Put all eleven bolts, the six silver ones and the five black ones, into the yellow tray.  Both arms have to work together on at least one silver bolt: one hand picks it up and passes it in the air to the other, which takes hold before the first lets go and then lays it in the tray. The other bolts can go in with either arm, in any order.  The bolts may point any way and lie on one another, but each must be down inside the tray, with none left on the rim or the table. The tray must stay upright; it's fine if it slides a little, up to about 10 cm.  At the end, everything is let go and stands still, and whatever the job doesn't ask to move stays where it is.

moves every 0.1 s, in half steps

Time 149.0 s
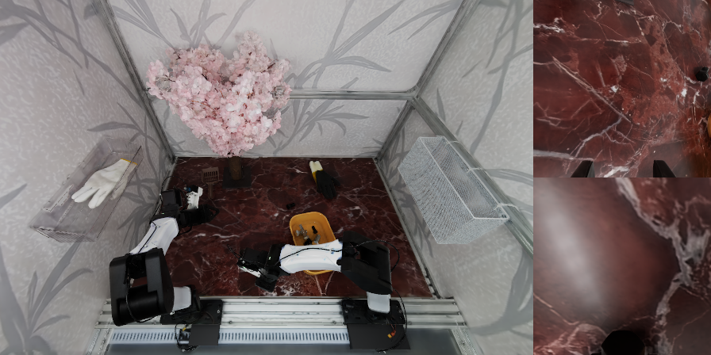C551 R503720305488599506531498595019 L449692359550564558582443493034

R500498500500500500473
R500498500500500500489
R500498500500500500490
R500498500500502500490
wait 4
R501458502
R503418505501498502490
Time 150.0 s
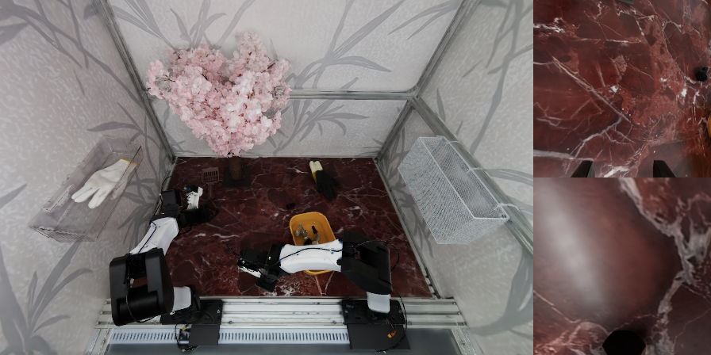C551 R504719305490599505531498595011 L449692359550564558582443493034

R524386528504496503490
R541362553506492508490
R557380567506492508490
R567410569505490504490
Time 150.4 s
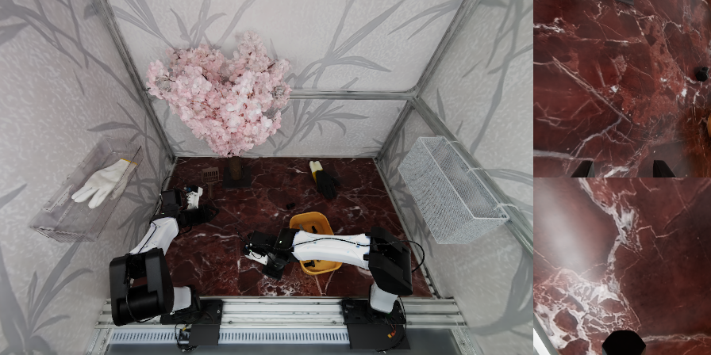C551 R510704312487599508531497595011 L449692359550564558582443493034

R566440558503488501490
R549462538502486499490
R550466535503486501490
R554468540502486504490
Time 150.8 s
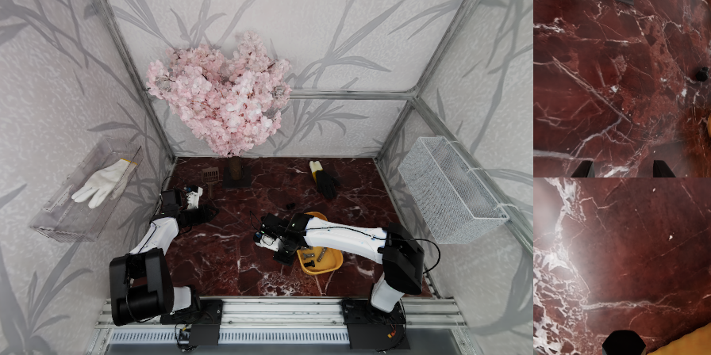C551 R519699321489599508528495596011 L449692359550564558582443493034

R563464548503486505490
R551468541503488505490
R547472539503486505490
R549478538502484504490
